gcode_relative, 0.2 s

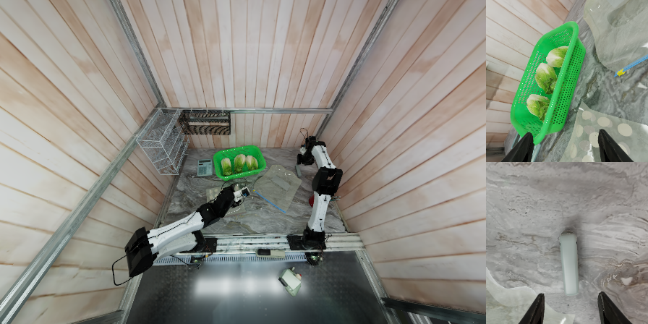R 491 -386 102, 22 -3 -98, -11 -99 1, 51. L 248 91 183, 83 -38 -42, -56 -46 -69, 59. Camera -128 64 886, 63 -2 -77, -2 -100 0

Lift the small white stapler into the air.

T1 G91 G1 X0.8 Y0.8 Z-0.8 A0.1 B0.2 C-0.3 S52.3
T2 G91 G1 X-1.2 Y4.3 Z3.3 A0.0 B-2.2 C-0.7 S60.1
